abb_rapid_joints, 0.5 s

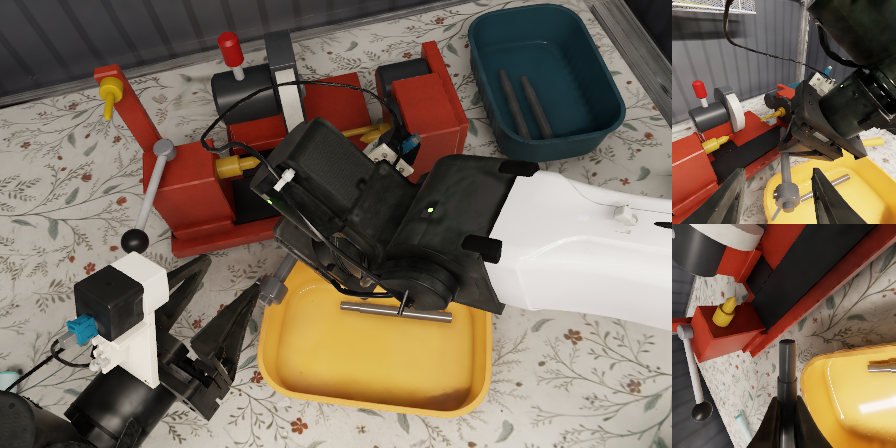R joints 48 94 71 -29 13 89, 314 -5 153, 55 31 -78, -52 -60 -61, 12. L joints -41 52 19 27 4 -1, 249 75 222, 71 -70 -10, -70 -71 3, 51. Camera 61 -12 625, 48 -4 -88, -22 -97 -8
T_ROB_R: MoveAbsJ [47.6,94.0,70.8,-29.2,12.7,89.4], vmax, fine, tool0;
T_ROB_R: g_MoveTo 12.2;
T_ROB_L: MoveAbsJ [-40.6,51.9,19.5,26.6,3.9,-1.0], vmax, fine, tool0;
T_ROB_L: g_MoveTo 51.2;

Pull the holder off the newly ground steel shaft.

T_ROB_R: MoveAbsJ [48.4,91.2,69.6,-25.1,15.5,91.4], vmax, fine, tool0;
T_ROB_R: g_MoveTo 0.0;
T_ROB_L: MoveAbsJ [-42.0,51.8,15.9,22.6,1.0,0.6], vmax, fine, tool0;
T_ROB_L: g_MoveTo 50.4;
